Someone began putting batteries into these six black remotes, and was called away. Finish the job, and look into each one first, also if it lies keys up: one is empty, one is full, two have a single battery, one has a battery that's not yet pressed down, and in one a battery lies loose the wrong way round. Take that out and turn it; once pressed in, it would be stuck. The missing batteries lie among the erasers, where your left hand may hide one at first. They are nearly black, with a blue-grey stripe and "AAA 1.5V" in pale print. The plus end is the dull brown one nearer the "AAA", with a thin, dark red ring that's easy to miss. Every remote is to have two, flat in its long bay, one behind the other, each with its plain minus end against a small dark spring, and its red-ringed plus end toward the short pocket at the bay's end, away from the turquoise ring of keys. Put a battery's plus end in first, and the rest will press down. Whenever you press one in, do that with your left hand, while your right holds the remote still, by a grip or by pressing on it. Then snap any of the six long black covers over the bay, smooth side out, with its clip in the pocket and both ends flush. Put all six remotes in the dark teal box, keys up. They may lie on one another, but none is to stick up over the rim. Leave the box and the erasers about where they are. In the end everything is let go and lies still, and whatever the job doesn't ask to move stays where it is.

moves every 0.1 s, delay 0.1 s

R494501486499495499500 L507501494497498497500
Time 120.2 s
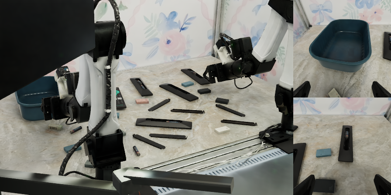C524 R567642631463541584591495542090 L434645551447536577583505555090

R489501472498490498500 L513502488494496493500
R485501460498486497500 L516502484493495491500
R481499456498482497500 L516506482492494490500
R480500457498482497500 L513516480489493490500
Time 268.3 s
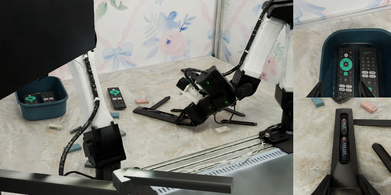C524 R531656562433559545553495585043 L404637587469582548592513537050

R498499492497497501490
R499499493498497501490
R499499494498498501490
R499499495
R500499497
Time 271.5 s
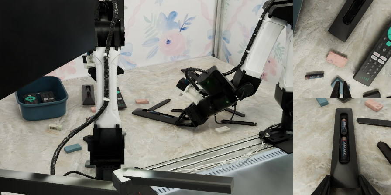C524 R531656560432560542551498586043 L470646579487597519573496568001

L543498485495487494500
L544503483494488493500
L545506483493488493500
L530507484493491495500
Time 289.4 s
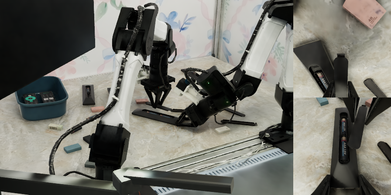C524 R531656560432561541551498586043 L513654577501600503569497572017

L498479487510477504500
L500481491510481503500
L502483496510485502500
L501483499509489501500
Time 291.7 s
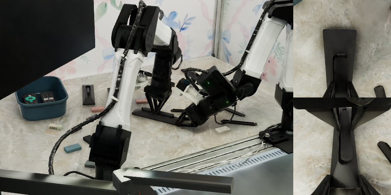C524 R531656560432561541551498586043 L513656570493599508546496589017

L500497498
L500497498
L500497498
L500497499
L500498501
L500498504
L501497506
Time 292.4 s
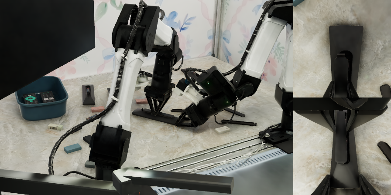C524 R531656560432561541551498586043 L513656568492600505547500588017

L501497507
L501497506
L501497505502500499500
L502497505
L502497504
L502497504
L502497504
L502497504
L502497504
L502497504
L502497503
L501498503
L501499502
hold
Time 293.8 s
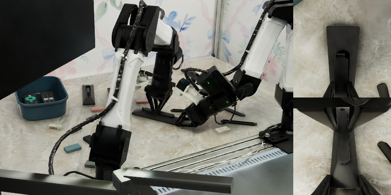C524 R531656560432561541551498586043 L514655569492600506547498588017

hold
hold
hold
L500500499499501500514
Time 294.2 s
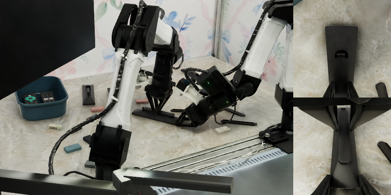C524 R531656560432561541551498586043 L514655570492599507547498588017

L500500499499501500513
L500500499500500500509
L499501498
L499502498
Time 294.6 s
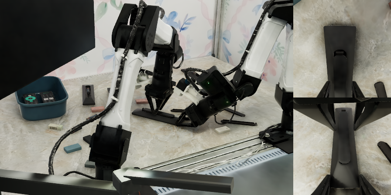C524 R531656560432561541551498586043 L514655570493599507547497588029

L499501498
L499495499501500500500
L500489500503500499500
L500487501503500499500
L500488500
L499495499
L499500498
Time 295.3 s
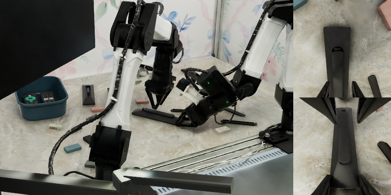C524 R531656560432561541551498586043 L514651571494599511547493588029

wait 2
L496500501499500499500
L492500503498500497500
L488500505496501495500
L483500507494501493500
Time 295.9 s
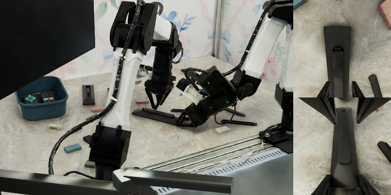C524 R531656560432561541551498586043 L514651571496599510547493588029

L482504508494501493471
L484512506492502493471
L491522499491502496489
L497529495490502498500
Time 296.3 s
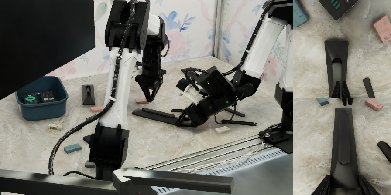C524 R531656560432561541551498586043 L508648574503600508546491588000

L500530492490502500500
L500529492491501501500
L498537489490501502500
L497545486489500502500
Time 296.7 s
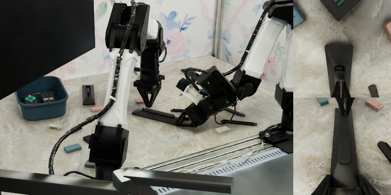C524 R531656560432561541551498586043 L507653573504600503547496588000

L496553482488500502500
L495559479487500503500
L495554479487500503500
L495554479487500503500
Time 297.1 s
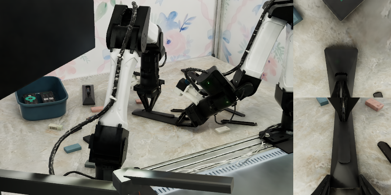C524 R531656560432561541551498586043 L507656573504600501547497588000

L496541483489500502500
L497528488491500501500
L498515492494500501500
L500503498497500500500
L500503498
L500504498
L500506497
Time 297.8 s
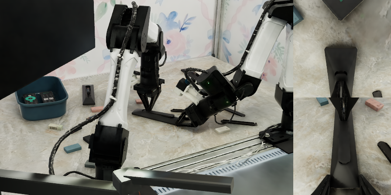C524 R531656560432561541551498586043 L507655573504600501547497588000

L499507497497500500500
L499507497
L499507498
L499507498
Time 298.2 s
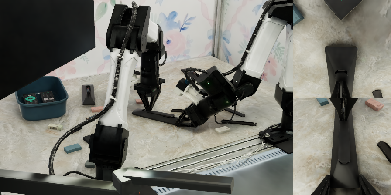C524 R531656560432561541551498586043 L508655573504600500547498588000

L499507499
L499505499
L499504499
L499504499
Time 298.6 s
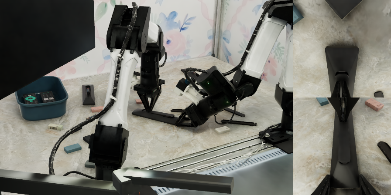C524 R531656560432561541551498586043 L508656572504600499547499588000

L499504499
L499504499
L499503500
L499503499
L499503499
L499503499
L499503499
L499503500
L499491502503500500500
L499478505506500499500
L499478505506500499500
L499479505506500500500
L509479499503500494500
L520479493499500489500
L531478487496500483500
L541478481492500478500
L544481479491501477500
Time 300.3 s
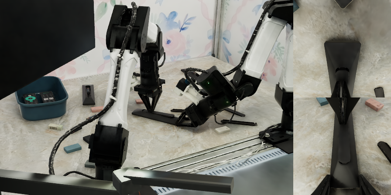C524 R531656560432561541551498586043 L510655571512599496547498588000

L546485478491501477500
L537487484494500483500
L526488489496500489500
L516494492497499494500
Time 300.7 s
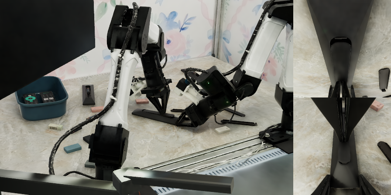C524 R531656560432561541551498586043 L519654566529595488547497588000

L510500493496499497500
L508504492496500498500
L507508492495500499500
L503521490494500501500
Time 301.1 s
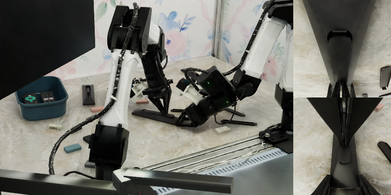C524 R531656560432561541551498586043 L520654566531594487546497588000

L499535488493500504500
L495547486492501507500
L491556484492501509500
L491555484492501510500
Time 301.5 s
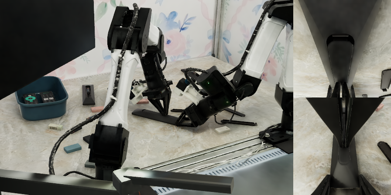C524 R531656560432561541551498586043 L520655566533593486546498589000

L492553484492501510500
L496537487494501507500
L500523489495501504500
L504511491496501502500
L508500492496500500500
L507502492496500500500
L507502492497500500500
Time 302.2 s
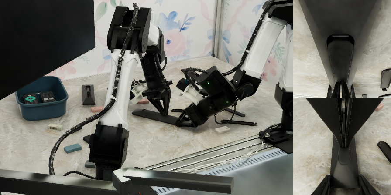C524 R531656560432561541551498586043 L520655566533593486546497589000

L507503492497501500500
L507503492497501500500
L506503492497501500500
L506503492497501500500
L507503492
L507503492497501500500
L507503492497501500500
L506503492497501500500
L507503492497501500500
L506503492497501500500
L506503492497501500500
L503490496499500500500
L500478499500500500500
L490472491502500500500
L481467484505499499500
